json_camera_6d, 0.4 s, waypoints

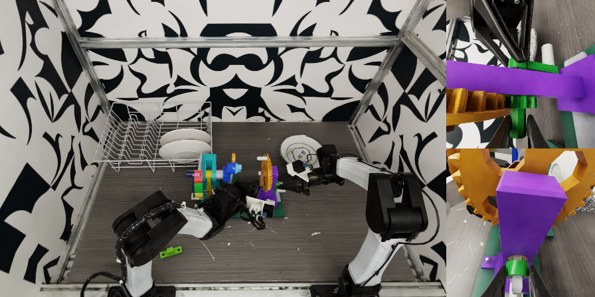R 199 121 881, -94 21 28, -3 -84 54, 24. L 117 128 880, 68 -38 63, 0 85 52, 16. Camera 887, 1 -63 -78
{"right": {"position": [0.199, 0.121, 0.881], "rotation": [-0.352, -0.500, -0.792, -0.028, -0.840, 0.542], "gripper": 0.024}, "left": {"position": [0.117, 0.128, 0.880], "rotation": [0.737, 0.354, -0.577, -0.002, 0.854, 0.521], "gripper": 0.016}}

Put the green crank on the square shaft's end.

{"right": {"position": [0.187, 0.120, 0.877], "rotation": [-0.331, -0.492, -0.806, -0.046, -0.844, 0.534], "gripper": 0.009}, "left": {"position": [0.117, 0.128, 0.880], "rotation": [0.736, 0.354, -0.577, -0.002, 0.853, 0.521], "gripper": 0.002}}
